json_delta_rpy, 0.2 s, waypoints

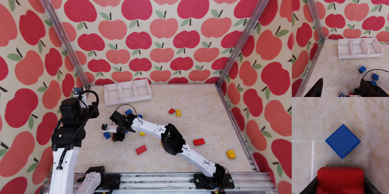R 264 261 21, 0 51 -86, 100 -3 -1, 63. L 285 332 345, 90 10 -44, 11 -99 1, 61. Camera -126 43 883, 64 2 -77, 0 -100 -2

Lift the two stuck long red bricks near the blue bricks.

{"right": {"position": {"x": -0.1, "y": -0.2, "z": -0.1}, "rotation": {"roll": 0.0, "pitch": 0.0, "yaw": 0.1}, "grip": 0.54}, "left": {"position": {"x": 0.0, "y": 0.1, "z": -0.2}, "rotation": {"roll": -0.1, "pitch": 0.0, "yaw": 0.0}, "grip": 0.64}}
